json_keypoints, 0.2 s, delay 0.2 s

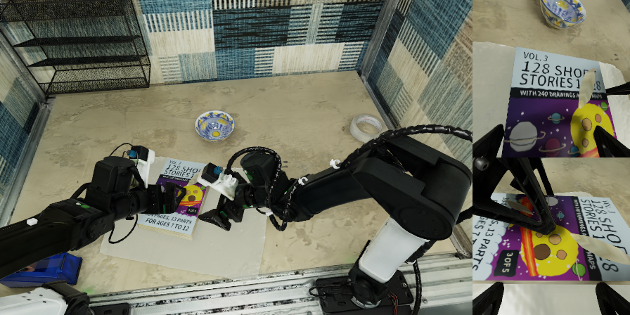R 234 17 63, 28 82 -50, 94 -33 -1, 92. L 262 121 76, 55 -50 -67, -34 -87 36, 92. Camera -136 -15 718, 60 -6 -80, -11 -99 -1
{"right": {"points": [200.2, -80.5, 123.8, 181.3, 36.1, 64.0, 286.9, -1.3, 62.6]}, "left": {"points": [195.5, 180.9, 156.3, 243.0, 72.8, 96.4, 281.0, 170.0, 55.9]}}

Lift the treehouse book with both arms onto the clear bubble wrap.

{"right": {"points": [184.4, -103.9, 109.4, 176.5, 19.4, 61.8, 280.2, -22.6, 67.6]}, "left": {"points": [180.6, 139.0, 146.0, 218.5, 18.9, 105.1, 272.2, 104.5, 56.9]}}
